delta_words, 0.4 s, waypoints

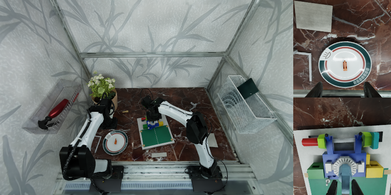R 43 799 458, -3 98 19, 99 1 15, 21. L -243 749 370, 0 99 13, 100 -1 1, 59. Camera 902, 0 77 64, 100 1 0

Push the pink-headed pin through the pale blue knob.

R right 27 up 38 near 21 tipnear 1 ccw 9 tipright 2 close 1 L right 0 tipaway 0 open 1
